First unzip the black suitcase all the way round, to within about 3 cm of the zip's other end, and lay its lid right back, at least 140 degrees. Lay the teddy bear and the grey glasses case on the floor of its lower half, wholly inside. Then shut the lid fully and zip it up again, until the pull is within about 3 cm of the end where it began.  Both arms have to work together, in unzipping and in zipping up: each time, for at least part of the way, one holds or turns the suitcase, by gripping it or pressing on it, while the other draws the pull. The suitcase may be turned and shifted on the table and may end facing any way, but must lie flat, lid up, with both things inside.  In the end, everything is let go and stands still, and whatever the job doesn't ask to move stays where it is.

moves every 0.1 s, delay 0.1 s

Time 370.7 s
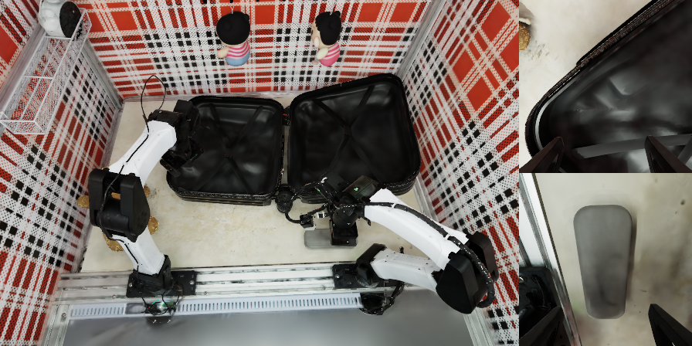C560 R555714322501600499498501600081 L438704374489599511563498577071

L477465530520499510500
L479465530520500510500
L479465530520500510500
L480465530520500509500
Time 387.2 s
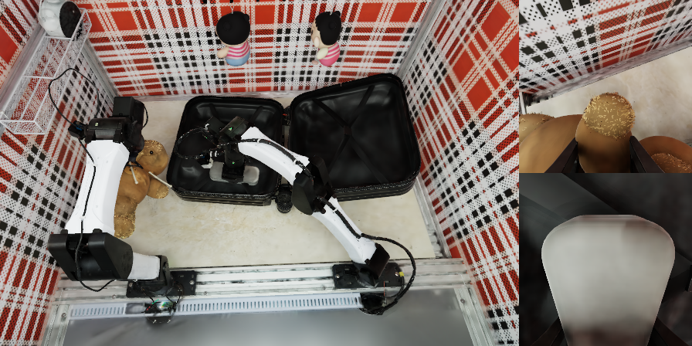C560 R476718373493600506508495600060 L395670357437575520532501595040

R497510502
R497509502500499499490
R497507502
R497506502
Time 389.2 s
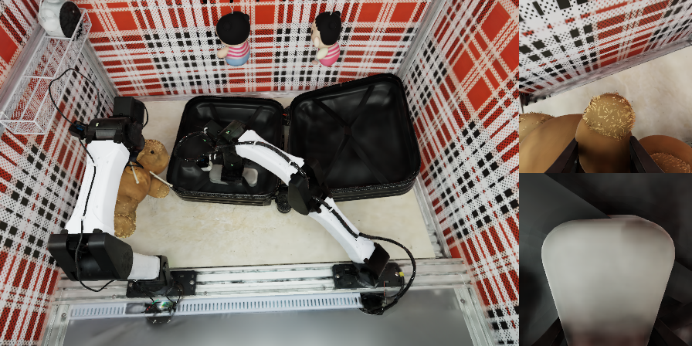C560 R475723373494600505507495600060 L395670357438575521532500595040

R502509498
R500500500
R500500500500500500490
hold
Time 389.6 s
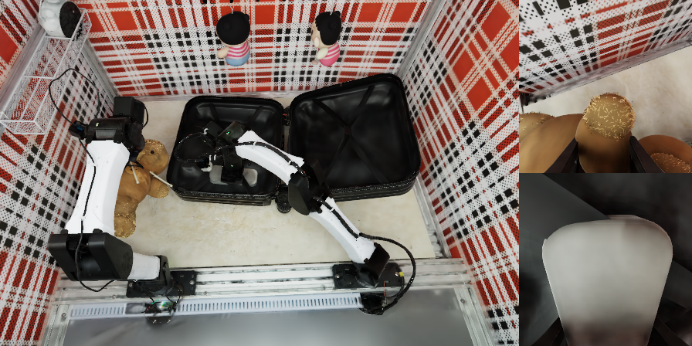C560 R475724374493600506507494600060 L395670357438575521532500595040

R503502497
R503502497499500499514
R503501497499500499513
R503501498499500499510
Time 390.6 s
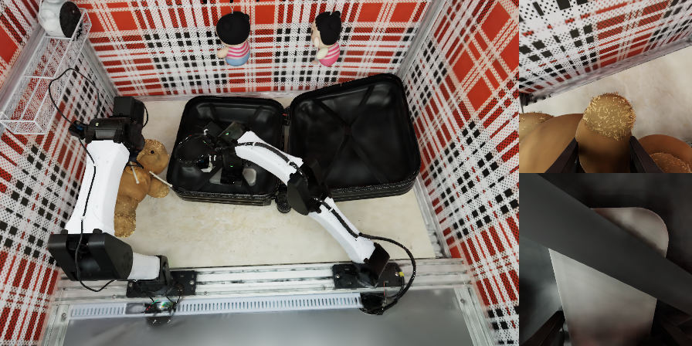C560 R475725373494600505507495600071 L395670358438575521532500595040

R499494500
R500494500
R499494500
R500495501
R500497500
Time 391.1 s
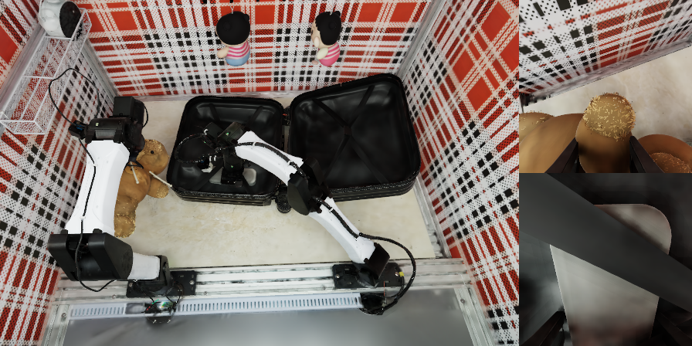C560 R475725373494600505507495600071 L395670358438575521532500595040

hold
hold
hold
hold
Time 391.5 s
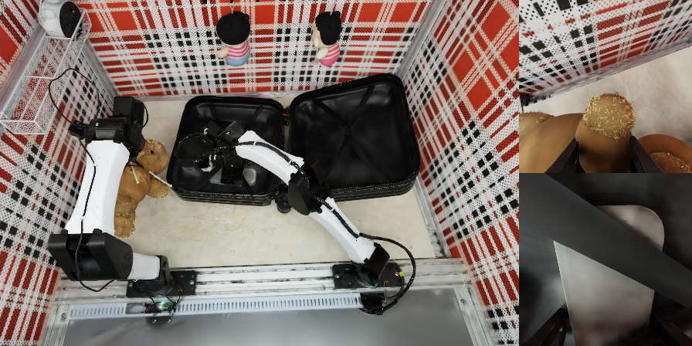C560 R475724373494600506507495600071 L395670358438575521532500595040

R500502500
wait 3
R499486500502500502500
R499471501504500505500
R499457501506500507500
R498459502505500507500
R499459499505500506500
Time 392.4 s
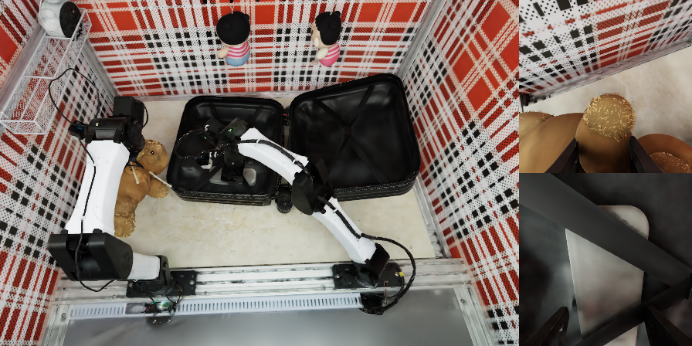C560 R475716373490599508507492599071 L395670358438575521532500595039

R501463495504500504500
R504460491503500504500
R504464493503501504500
R507461489503502504500 L507499512500505499490
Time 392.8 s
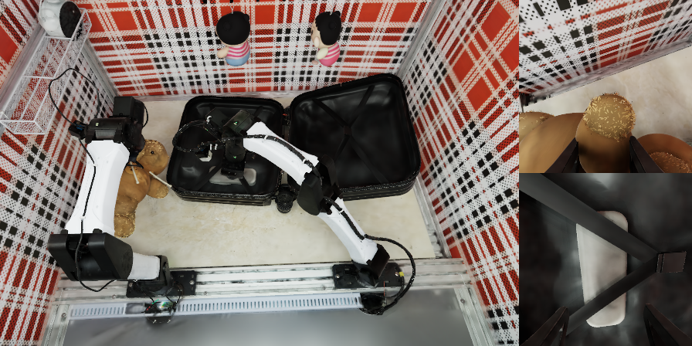C560 R476706373485598512508489599071 L395670358438575521532500595039

R509461485502502504500 L514498524499510498490
R513461480501503504500 L520498534498514497490
R510472482500503502500 L517499529499513497490
R513478479499504502492 L520501528499514496490
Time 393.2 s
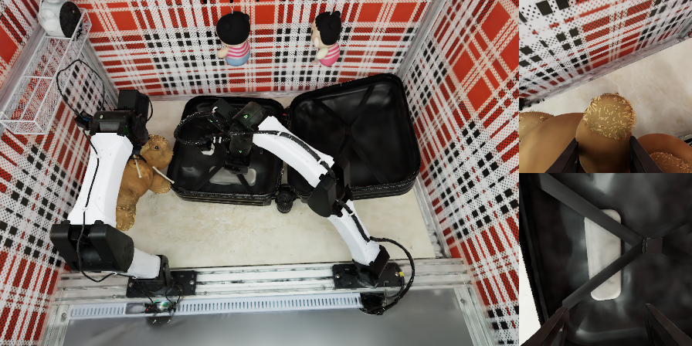C560 R480692369481597515509486599071 L398668364439575525539501592039

R516483476498506503492 L523501529499516495490
R522483472497507503493 L527500536499518495490
R513481480499506505500 L523501530499515495490
R511479481500506507491 L525502530499515495490
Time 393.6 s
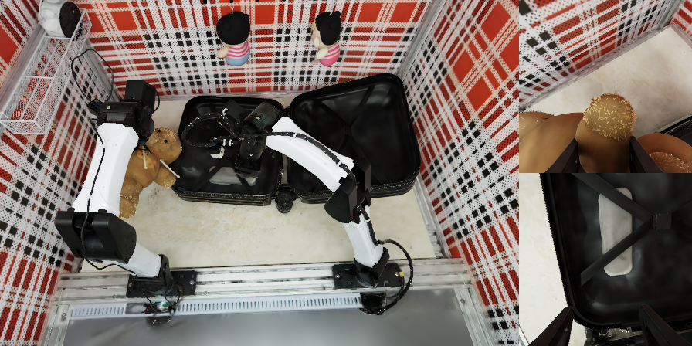C560 R488686362482597514512488599063 L403668373444577531550502586039

R513486478499506507492 L527502530499516495490
R520491471497507505500 L531501534499518495490
R512490478498506506500 L526502528500516495490
R512490479499506507492 L527502528500516495490
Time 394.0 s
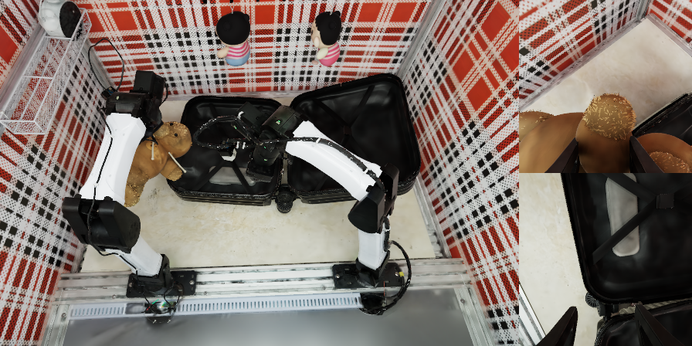C560 R497681354480597514517489598055 L409668382450578537561502579039

R514494477498507507492 L530502529500517496490
R520499472497507506500 L535501534500519496490
R513497479498506506500 L530502528501516496490
R513498479499506507492 L530502527501516496490
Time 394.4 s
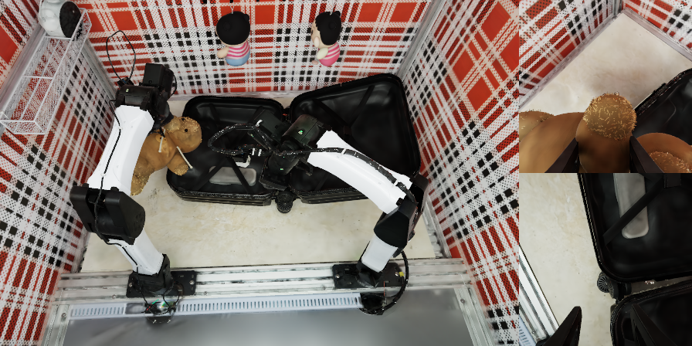C560 R505679346477596514523491597048 L417668390456579542572503570039

R514503478498506506492 L531501527501517496490
R520508473497506506500 L536499532502519496490
R513504480498506506500 L532500527502516496490
R512506481498506506492 L533501526501516496490
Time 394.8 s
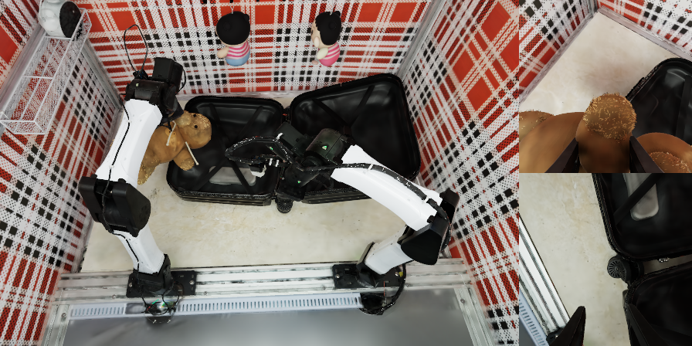C560 R515679338475596514528493596040 L424669397463580547581503559039

R512510481498506506492 L534501526501517496490
R518517476497506505500 L539501529502519496490
R513512481497505505500 L533502523502517496490
R508511480498504506492 L535502523502517496490
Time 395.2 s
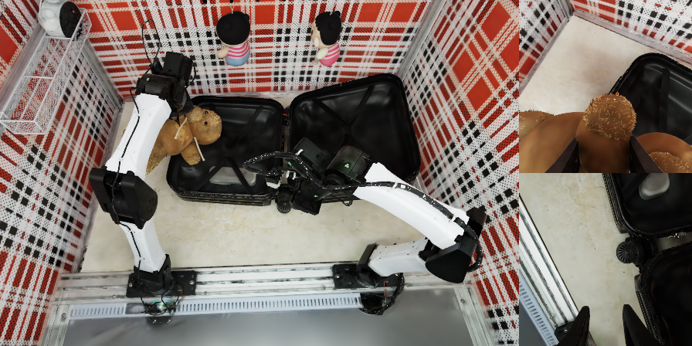C560 R523683330473595514532495595033 L432669404470580552588502548039

R505515477497502506492 L537500524503518496490
R509521470496501504500 L542499528504519496490
R505515477497501504500 L536499523503517496490
R498511475498496504493 L538500522503517496490
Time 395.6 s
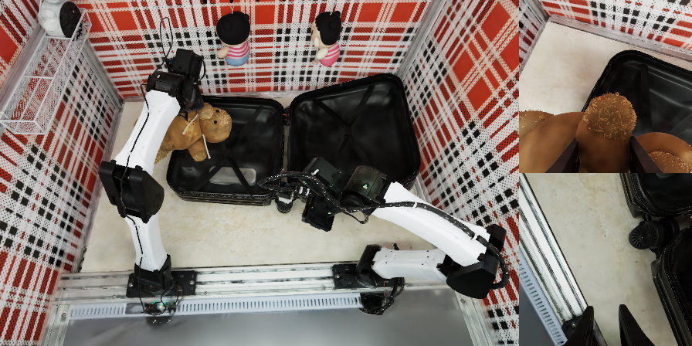C560 R529688322470595512532498595026 L441670410477580555594502535039

R492510470498491503493 L540500523504519496490
R491513463498488502500 L545500525505520497490
R494513462498487502493 L551501526505522497490
R497513463499487502493 L554501526505523497490
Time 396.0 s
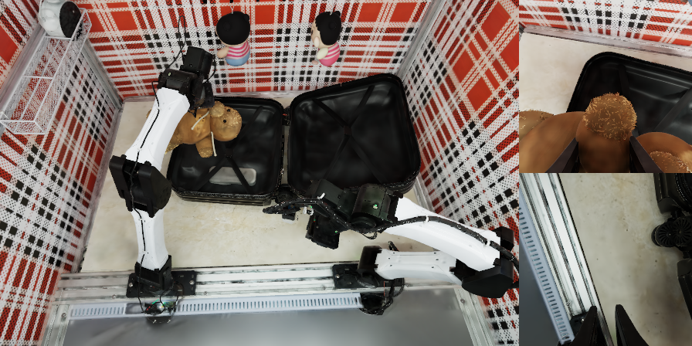C560 R530691310467594507519499598018 L451672415485580559598502521039

R499513467499488501500 L552500524505522496490
R501513469500489501495 L550504523505519496490
R502513472500489501495 L549508522505516496490
R504513472500489501500 L550511523505514496490
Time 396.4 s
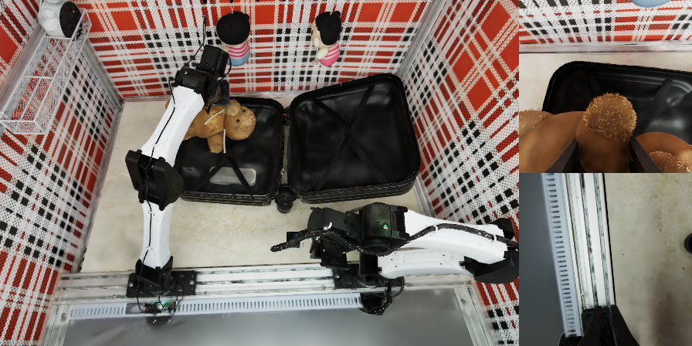C560 R533695298466594500500501600009 L464674421495579562600503504039

R501509482500494501500 L540508518504511496490
R503511481500492500495 L536512517504508495490
R506513479500490500495 L533517516504506495490
R508515476500488500500 L531518518504505495490
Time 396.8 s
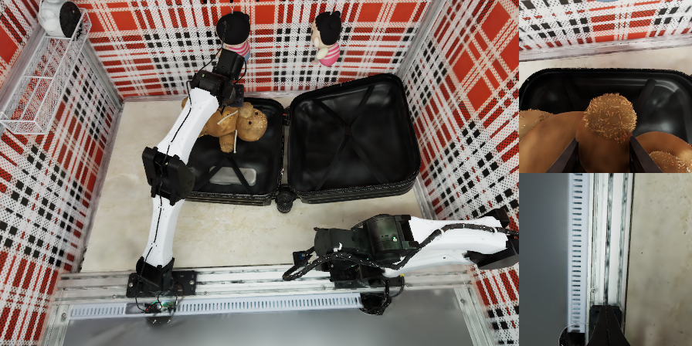C560 R536699290466594495486500599000 L474680425499578562600504496039

R503509485500494501500 L526525516504504495490
R497503495 L518527513503503495490
R493500500500503501500 L511523510504502495490
R493501501500503500500 L508507509505502494490
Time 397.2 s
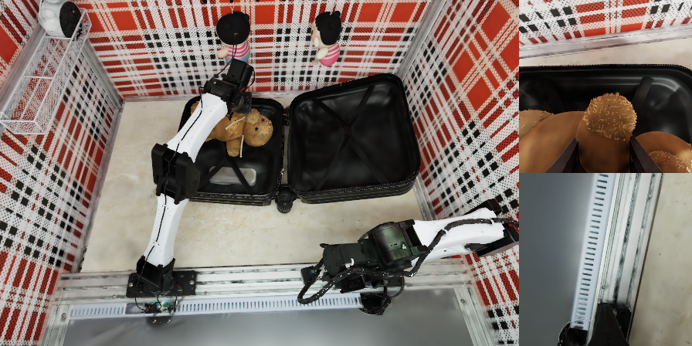C560 R540701285465593491476501597000 L479692427500580560600505494039

R493501501500503500500 L509494509508502493490
R493501500 L508486509509501492490
R494501500 L509489507509502492490
R495500500 L508492507507502492490
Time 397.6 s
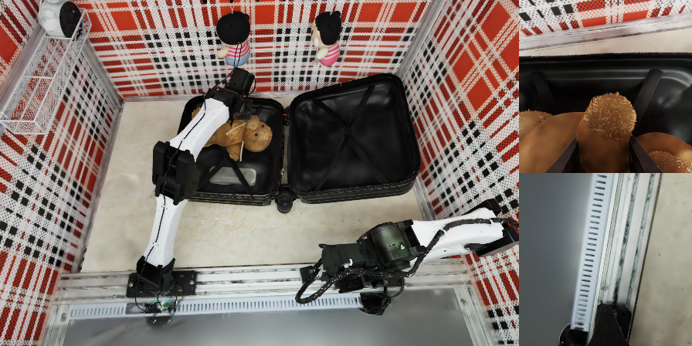C560 R539701285465593491477501597000 L479698427499580560600506494039

R497500500 L508494506506502493490
R499499500 L508496504505502493490
L509499503505503493490
L508501503504502493490
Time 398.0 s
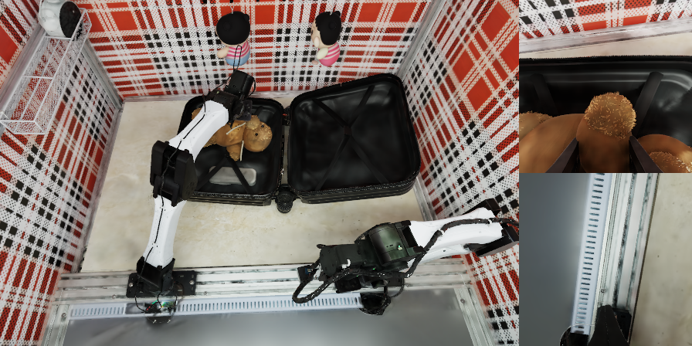C560 R538701285465593492479501598000 L479698428499578562600505494039

L507501503503502494490
L508501503502502494490
L507501503502502494490
L507501502501502494490
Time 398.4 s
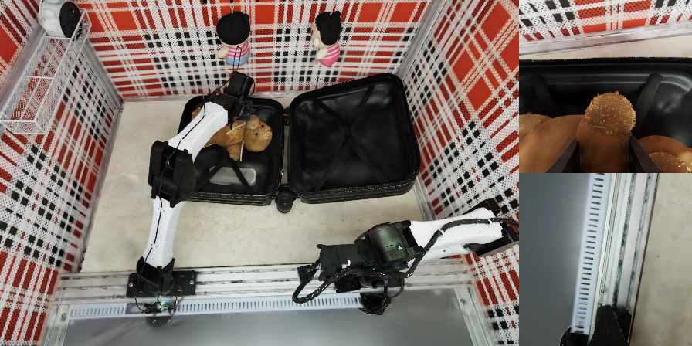C560 R538701285465593492479501598000 L479698428500577564600505495039

L507501502501502494490
L508501502501502494490
L508500502501503494490
L507500502501502495490
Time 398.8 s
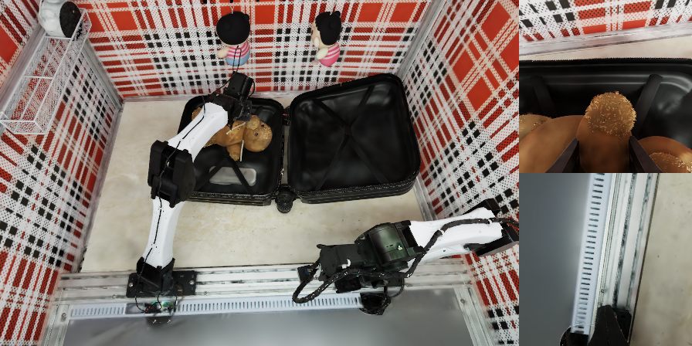C560 R538701285465593492479501598000 L479699428500577564600504495039

L508500501500502495490
L508500500500502496490
L507500500500502496490
L505500499499502497490
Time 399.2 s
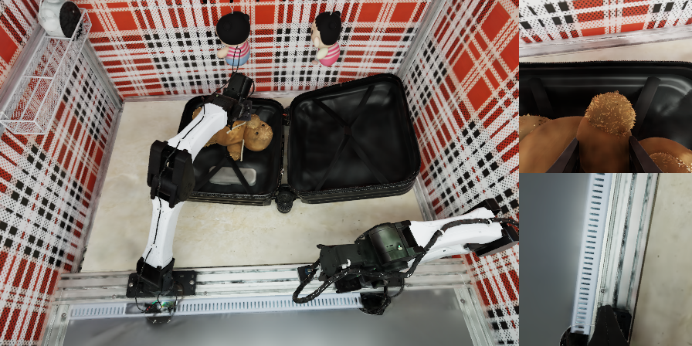C560 R538701285465593492479501598000 L479699429502576565600503494039

L504500499499502497490
L504500498
L504500498
L500500498
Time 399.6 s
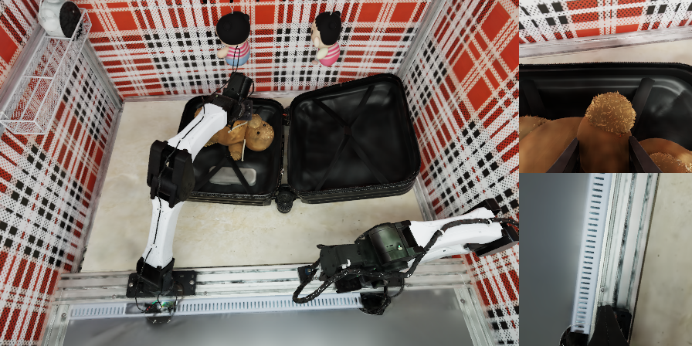C560 R538702285465593492479501598000 L481699429507576565600498492038

L494500500500498503490
L489498502502497506490
L489497502502497507490
L489498502502497507490
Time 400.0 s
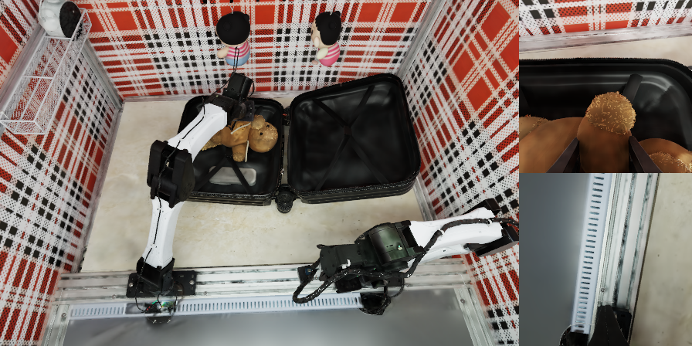C560 R538701285465593492479501598000 L483699428511577563599494490038

L491497502502497506490
L492498502501498505490
L493498501501498504490
L494498501501499504490
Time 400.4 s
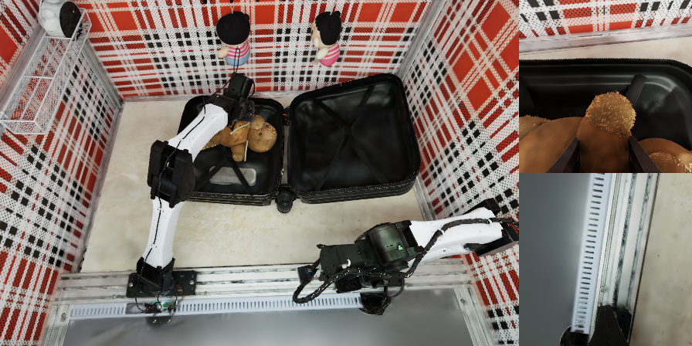C560 R538701285465593492479501598000 L483699428508576564600497491038

L495498501
L496498501
L496498501
L496500501
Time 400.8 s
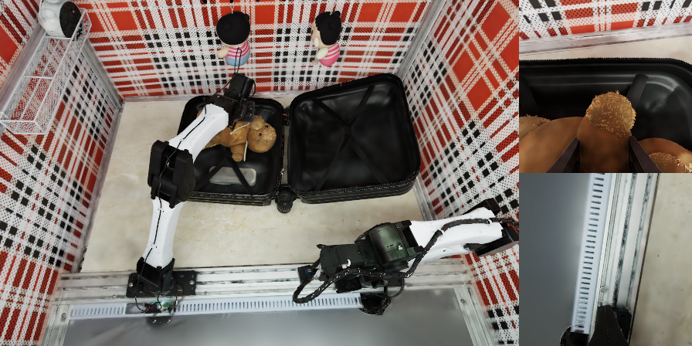C560 R538701285465593492479501598000 L482699428507576564600498491038

L497503501
L497506501
L497508501
L497511501
L497513501
L497515501
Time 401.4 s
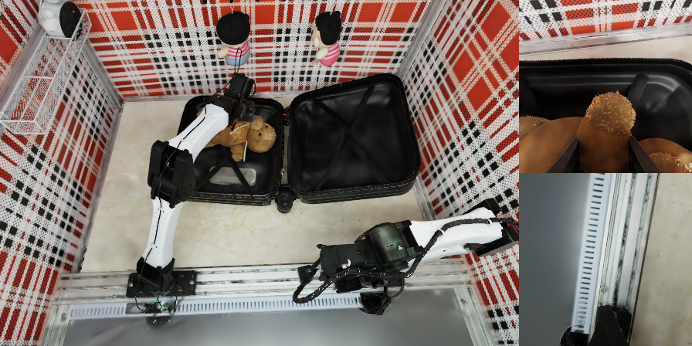C560 R538701285465593492479501598000 L482699428507576564600499491038

L497518501
L500500500500500500490
hold
hold
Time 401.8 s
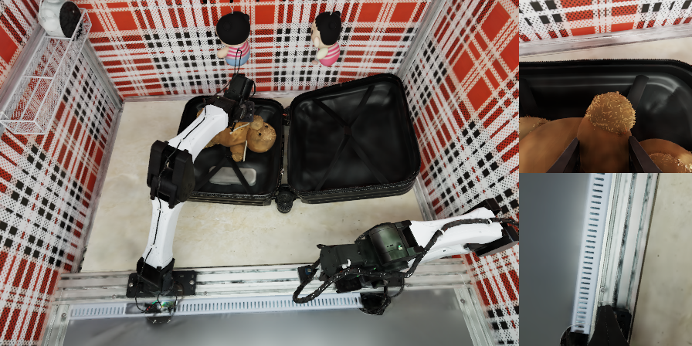C560 R538701285465593492479501598000 L482699428506575565600499491038

L502502500
L503503500499501498540
L503503500499501498540
L504503499499501498529
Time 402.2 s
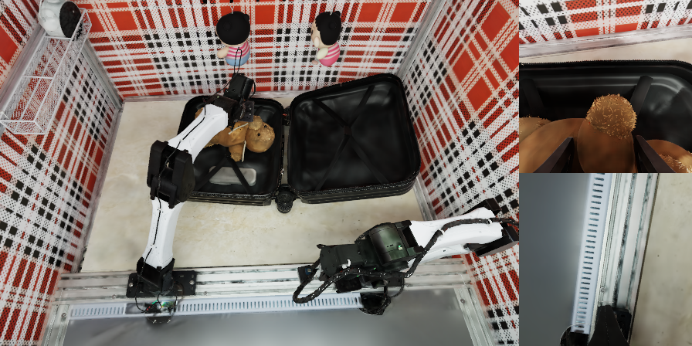C560 R538701285465593492479501598000 L481699428504575566600501492064

L505504499499501497500
L506503499499501497500
L506503499499501497500
L505503499499501497500
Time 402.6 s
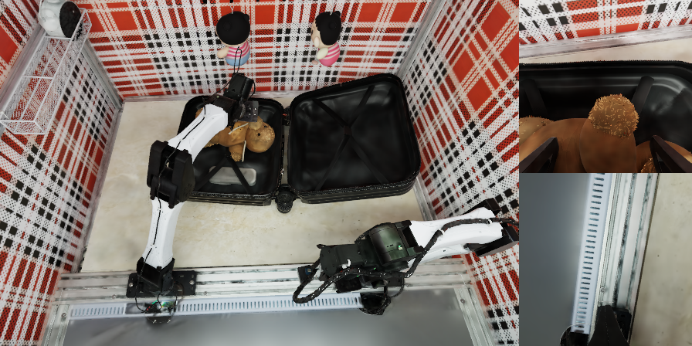C560 R538701285465593492479501598000 L481699428504575566600501492080

L505503499
L504503499
L502503499
L501503499
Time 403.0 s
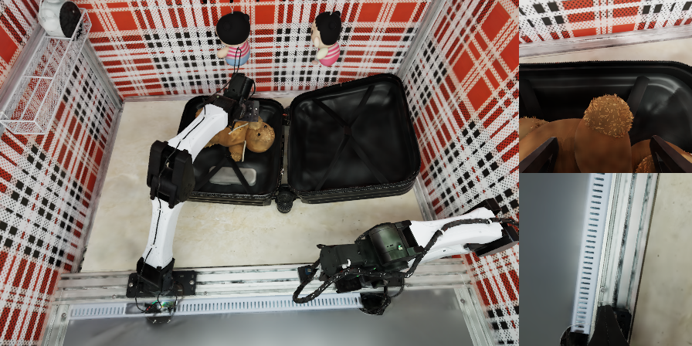C560 R538701285465593492479501598000 L482698428506575565600499491080

L500503499
L499503500
L499503500
L499503500
L499503500
L499503499
L499503499
L499502499
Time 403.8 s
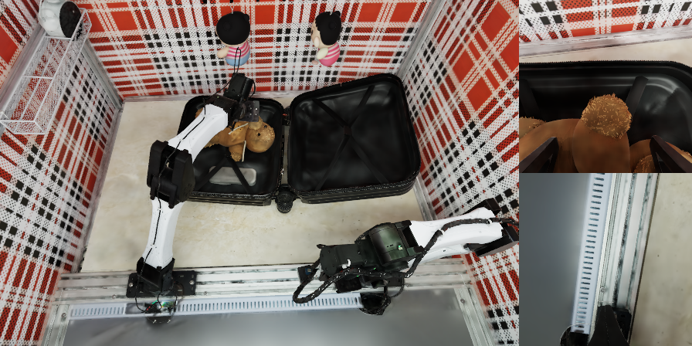C560 R538701285465593492479501598000 L482699428507575565600498491080

L499502499
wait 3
L498486494
L497471488
L499452480500500501495
L500433473500500501495
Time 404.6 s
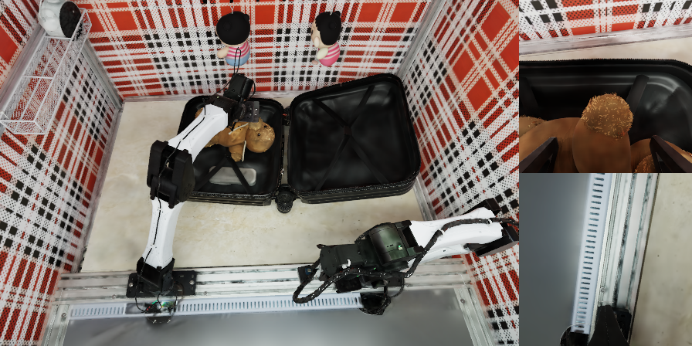C560 R538701285465593492479501598000 L482699428506576564600499492080

L510429466501505500492
L519431462502510498495
L526453460501516498495
L532472462500522498500
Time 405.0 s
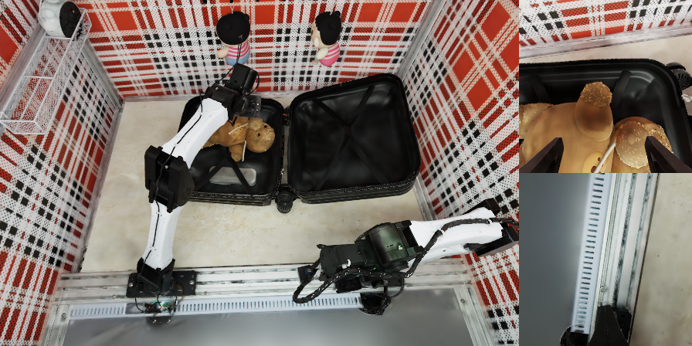C560 R538701285465593492479501598000 L486684420509577563599499487071

L535486464499526498500
L537493464499528498500
L539490465501529496495
L540483465504530494495
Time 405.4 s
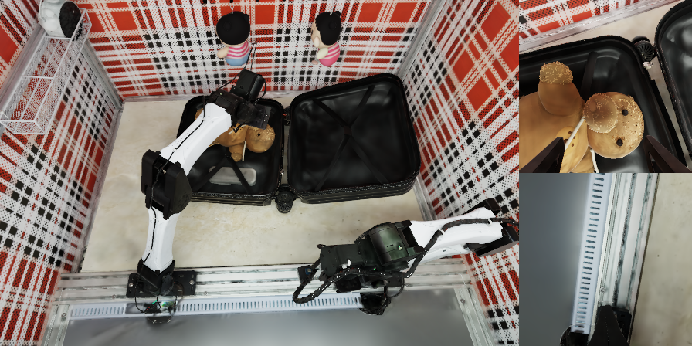C560 R538701285465593492479501598000 L495686409521581555594499466068

L540478463505530492500
L540475463506530491500
L539475462507530490500
L538477461507531490500
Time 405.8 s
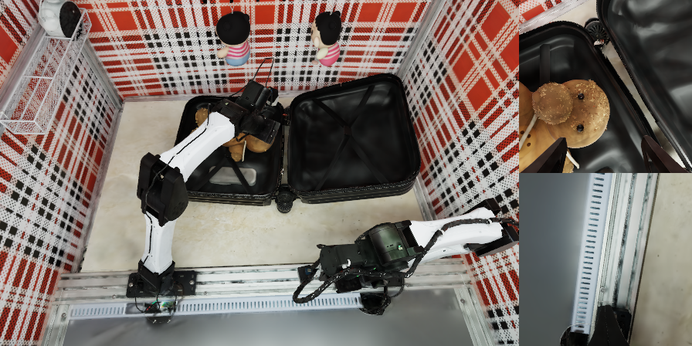C560 R538701285465593492479501598000 L505689398536581546582496443065

L535478458507531490494
L534477458507531490494
L532476456508530489495
L531475455508530488500
